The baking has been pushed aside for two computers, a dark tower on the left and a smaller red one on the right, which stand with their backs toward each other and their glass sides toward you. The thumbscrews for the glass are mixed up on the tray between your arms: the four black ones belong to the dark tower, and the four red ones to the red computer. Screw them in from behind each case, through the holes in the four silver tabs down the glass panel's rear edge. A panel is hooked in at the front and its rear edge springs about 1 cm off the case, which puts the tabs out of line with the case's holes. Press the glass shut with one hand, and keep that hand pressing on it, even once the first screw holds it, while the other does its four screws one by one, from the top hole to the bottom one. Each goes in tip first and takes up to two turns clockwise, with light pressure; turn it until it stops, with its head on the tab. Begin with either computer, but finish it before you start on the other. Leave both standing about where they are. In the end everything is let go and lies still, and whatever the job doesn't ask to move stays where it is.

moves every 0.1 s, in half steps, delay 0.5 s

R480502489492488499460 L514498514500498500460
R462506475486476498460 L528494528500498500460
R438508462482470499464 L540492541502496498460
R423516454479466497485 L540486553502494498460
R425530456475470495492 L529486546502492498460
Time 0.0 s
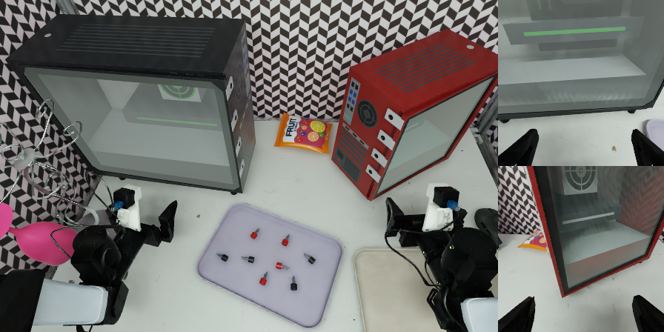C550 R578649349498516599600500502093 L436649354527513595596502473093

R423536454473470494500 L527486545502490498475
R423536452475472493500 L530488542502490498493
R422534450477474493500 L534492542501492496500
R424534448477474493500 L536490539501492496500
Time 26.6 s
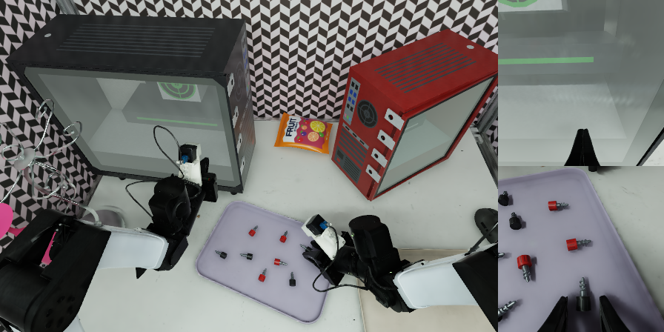C550 R523679334438561550563500578030 L464645378520512597598500479000

hold
R500502498500500500492
R500502498500500500492
R500502498500500500481
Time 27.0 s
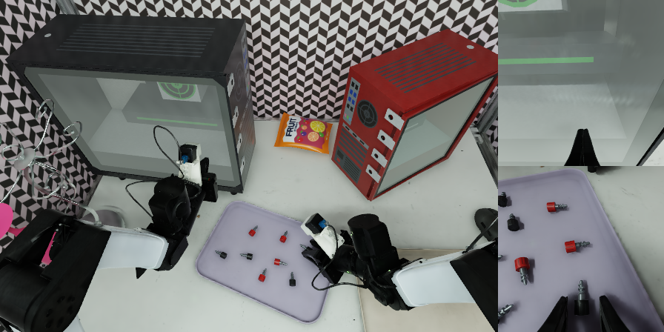C550 R523679335438560550563500578030 L464645378520512597598500479000

R500502498500500500486
R500500498500500500494
hold
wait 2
R500502498500500500504
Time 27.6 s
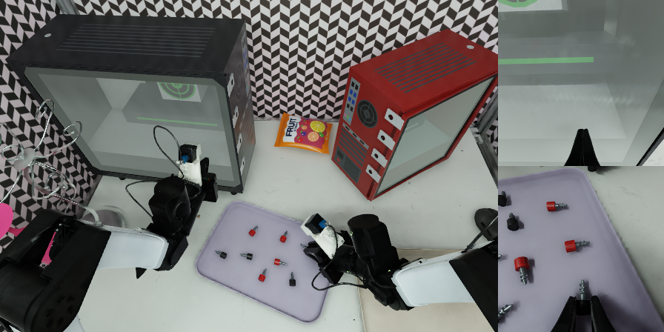C550 R523679335438560550563500578014 L464645378520512597598500479000

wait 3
R502502498
R502502498
R502504498
R502504498
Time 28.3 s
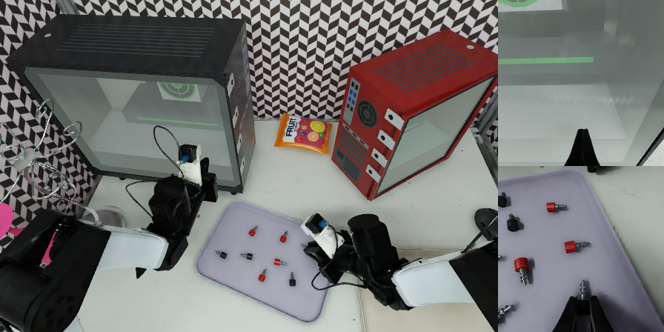C550 R523679335438560550563500578013 L464645378520512597598500479000

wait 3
R504482497 L501500504
R505462495 L501500506
R506432499512494496500 L501500506
R503406508525488494500 L501500506
R501416510525486494500 L501500506
R497420521529484492500 L501500506
R494418529533482489500 L501498506
R494422531531484490500 L501500506
R491410538537484491500 L501500506
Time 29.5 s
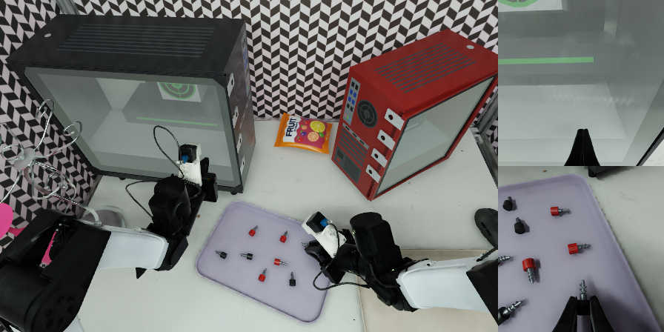C550 R523674334438559551562498578013 L464645378520512597598500479000

R489406540539482488500 L501500506
R491416536535486491500 L501500506
R491408538537486491500 L501500506
R489402540539486488500 L501500506
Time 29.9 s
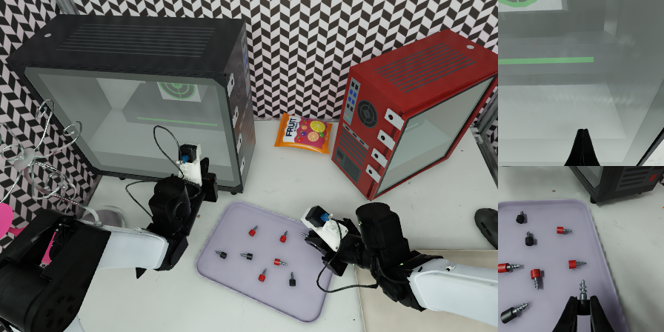C550 R522664336436555554556486582013 L464645378520512597598500479000

R491410538537486491500 L501500506
R490402542541488490500 L501500506
R491400540541488488500 L501500506
R493408535537490489500 L501500506
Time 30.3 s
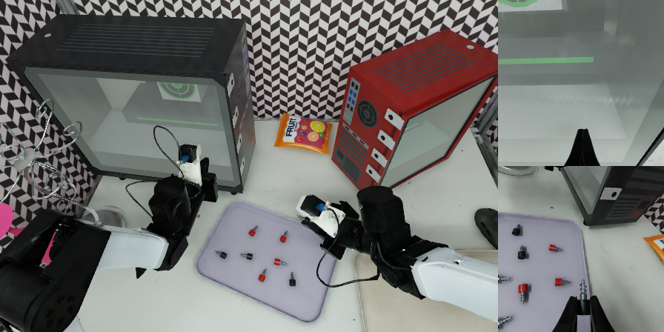C550 R520654342434549557549470582013 L464645378520512597598500479000

R491400540541490488500 L501500506
R490402542542490486500 L501500506
R493414537537492487500 L501500506
R492412542538492486500 L501500506
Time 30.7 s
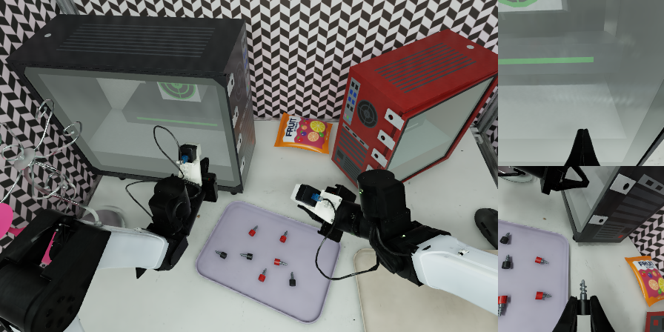C550 R518644347433543560542455579013 L464645378520512597598500479000

R490418544538494485500 L501500506
R491432540532494485500 L501500506
R492424542534496485500 L501500506
R490420542538496483500 L501500506
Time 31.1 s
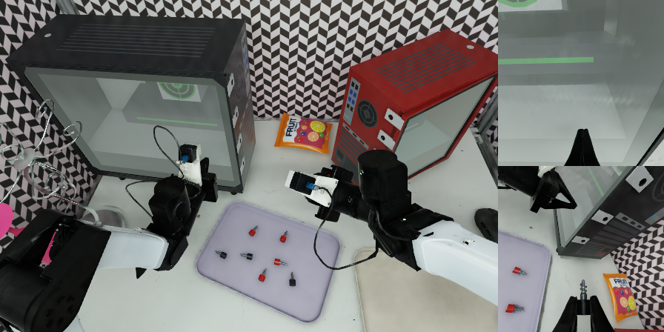C550 R516632353431535564535439571013 L464645378520512597598500479000

R491426540534498483500 L501500506
R490422542536500483500 L501500506
R490420544538500483500 L501500506
R491430540534500483500 L501500506
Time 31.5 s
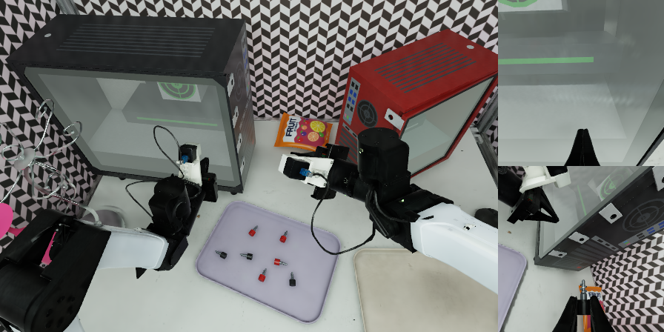C550 R513621359430527566529426561013 L464645378520512597598500479000

R485424540536502483500 L501500506
R482424541536504481500 L501500506
R481428539534504483500 L501500506
R476440532534504483500 L501498506
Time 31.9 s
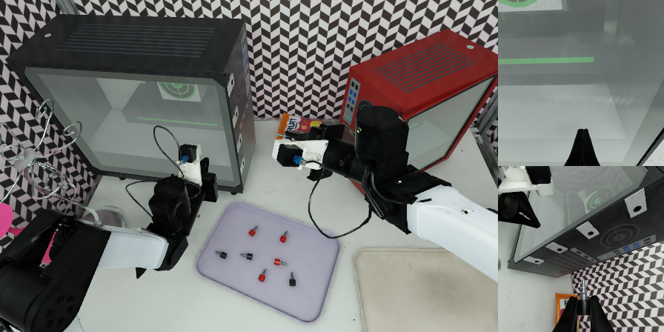C550 R511611365429521568522415548013 L464645378520512597598500479000

R475454526534506483500 L501500506
R473460524532506483500 L501500506
R481460521529506488500 L501500506
R486458518531506490500 L501500506
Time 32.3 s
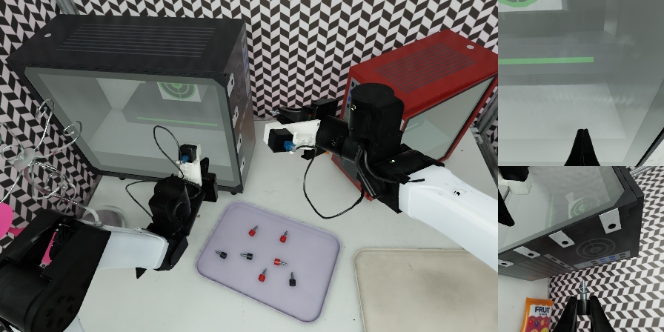C550 R508601371429514569515407534013 L464645378520512597598500479000

R488456516533508491500 L501500506
R486458512535508491500 L501500506
R484460512535508491500 L501500506
R491460511527508494500 L501500506
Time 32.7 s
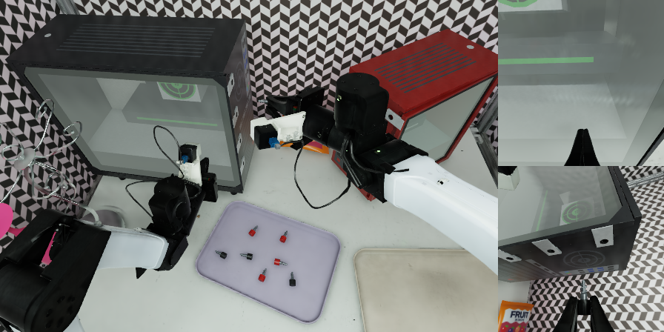C550 R502599374430511570507403522013 L464645378520512597598500479000

R493462511520508497500 L501500504
R493464511514506500500 L500500502
R491462511512506502500
R493462509512506502500
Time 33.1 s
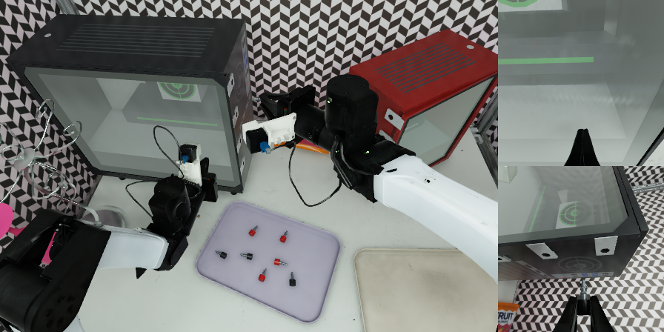C550 R499598375430508571501401512013 L464645378520512597598500479000

R499464508512506502500
R501464506510506503500
R503464508510506503500
R503466508510506503500
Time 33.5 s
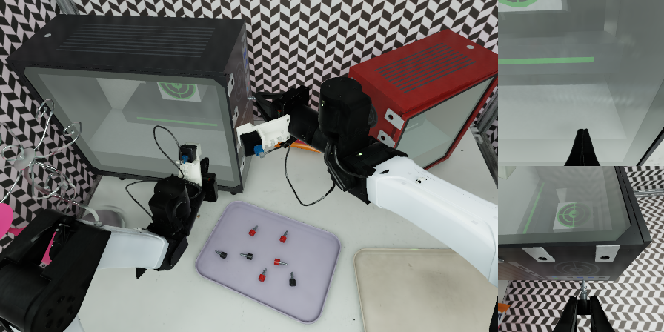C550 R497598376431506572498400506013 L464645378520512597598500479000

R503464506510506503500
R503468504508504503500
R502480502506502501500
R502490502
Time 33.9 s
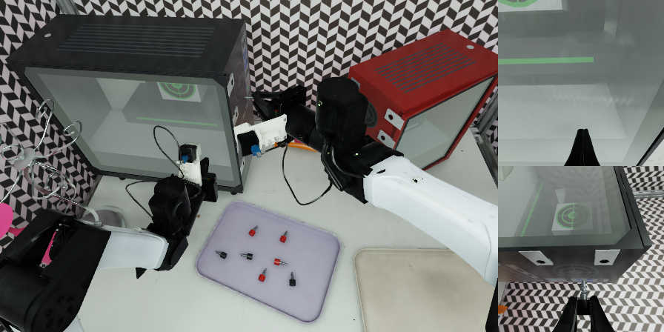C550 R497598376431505572498400505013 L464645378520512597598500479000

hold
hold
hold
hold
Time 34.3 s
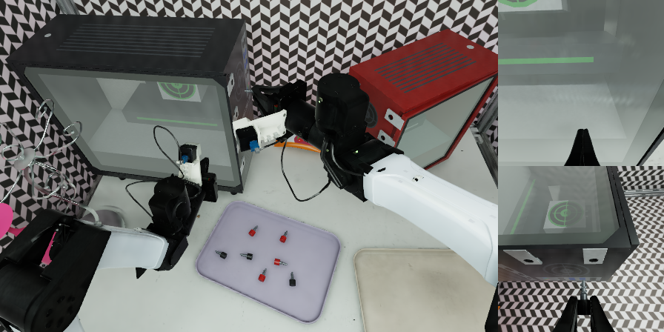C550 R497594377432502574499400502013 L464645378520512597598500479000

hold
R495496505
R489494506
R489496508
R487506506498500500500
R485514506
R485516506
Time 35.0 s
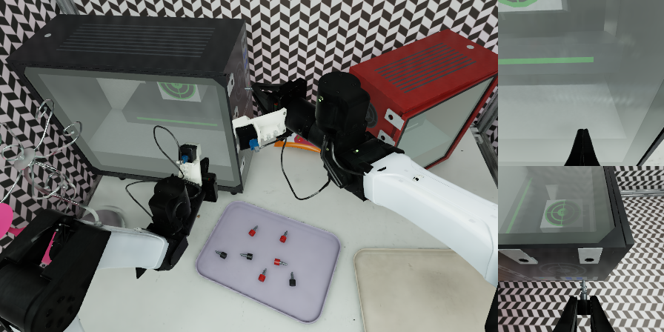C550 R497593377432501574499400500013 L464645378520512597598500479000

R487510506
R490508503
R492510503
R492514501
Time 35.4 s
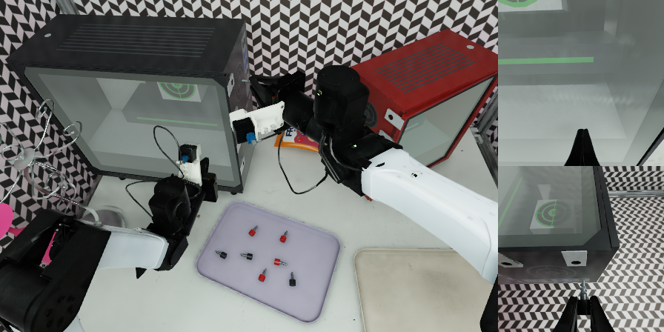C550 R496590378432498574501400498013 L464645378520512597598500479000

R492518501494500497500
R492520501494500497500
R492518501494500497500
R494518503494500499500
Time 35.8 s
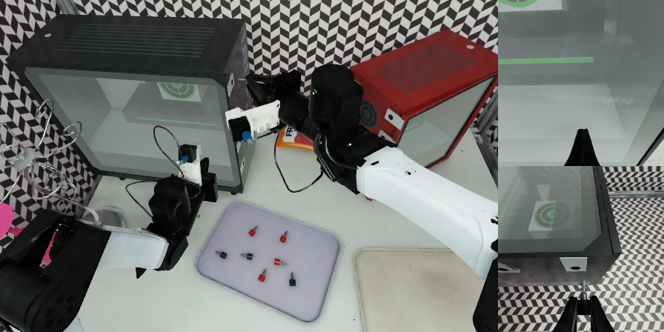C550 R494589379433497574501400497013 L464645378520512597598500479000

R494518501
R496518501
R496516501
R496514501
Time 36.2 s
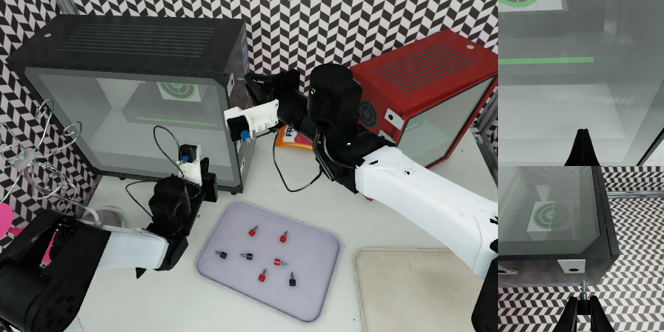C550 R494589379433497574501400497013 L464645378520512597598500479000

R498510500
R500506500
hold
hold
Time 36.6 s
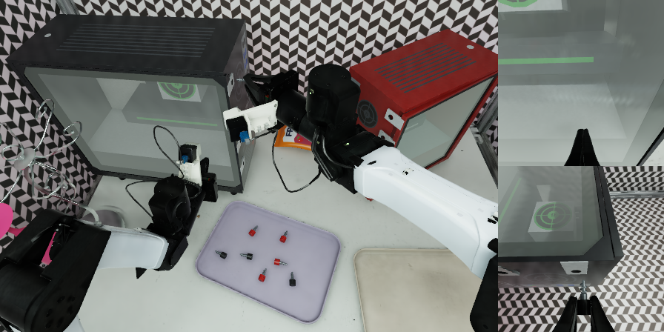C550 R493590379433498574500400498013 L464645378520512597598500479000

hold
R498502500
R496502501
R494502501
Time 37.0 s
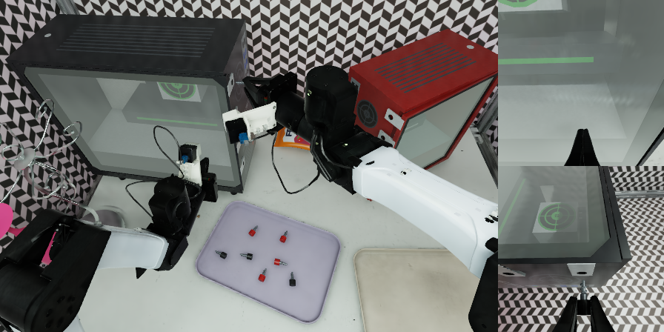C550 R493591379433500574500400499013 L464645378520512597598500479000

R492502501
R492500503
R494498503
R496494503
R496490501
R496488501
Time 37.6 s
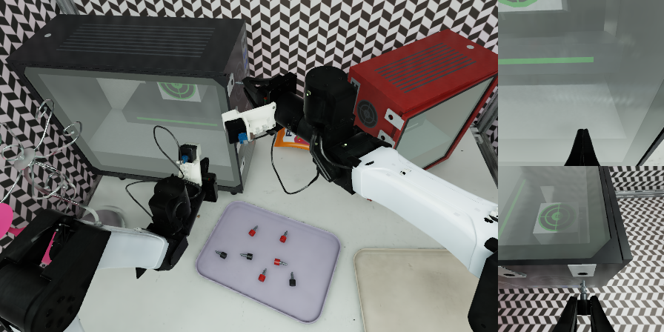C550 R492592379433500574500400500013 L464645378520512597598500479000

R498488500
R498492500
hold
hold
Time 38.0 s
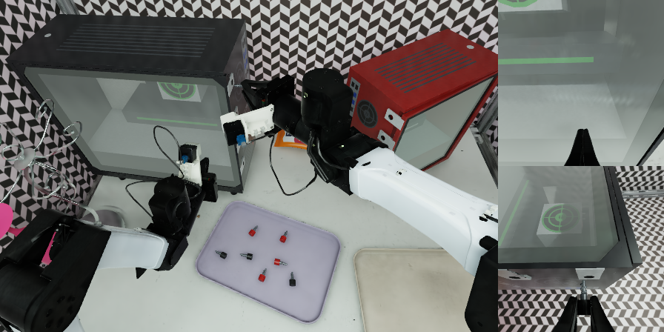C550 R492593379433501574500400501013 L464645378520512597598500479000

hold
L501500504
R498498500 L501500506
R496498501 L501500506
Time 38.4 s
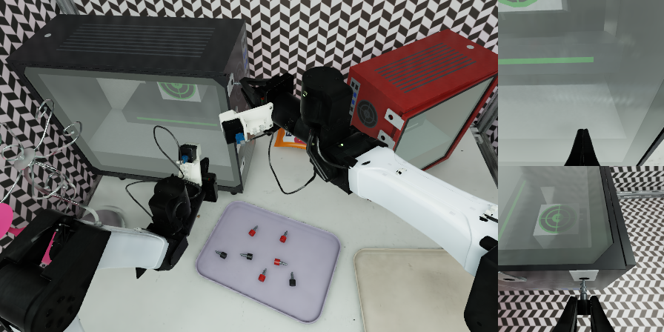C550 R491592379433500574500400500013 L464645378520512597598500479000

R496496501 L501500506
R496498501 L501500506
R496500501 L501500506
R496502503 L501500506
R496502503 L501500506
R496502503 L501500506
R496502501 L501500506
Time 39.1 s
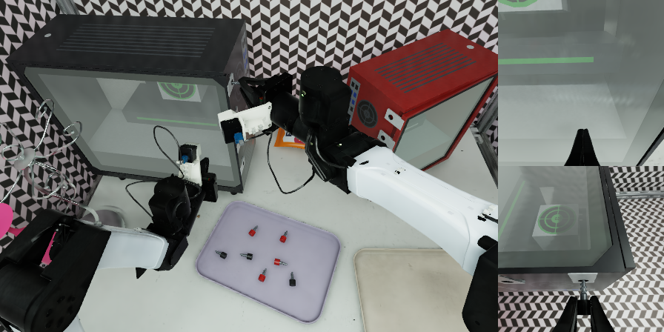C550 R491591380432499574500400500013 L464645378520512597598500479000

R496502501 L501500504
R496504501 L500500502
R496504501
hold
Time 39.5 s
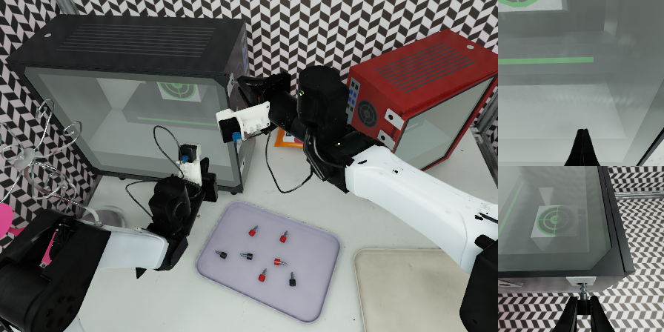C550 R490591380432499574501400499013 L464645378520512597598500479000

hold
hold
hold
R496500499
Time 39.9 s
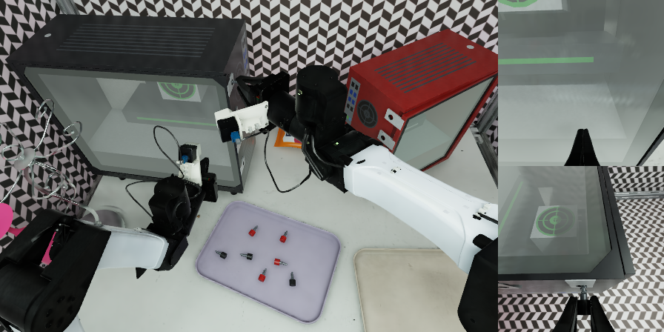C550 R489591380433499574501400499013 L464645378520512597598500479000

R492502499
R488500500
R484500500
R488500500
R492500499
R496500499
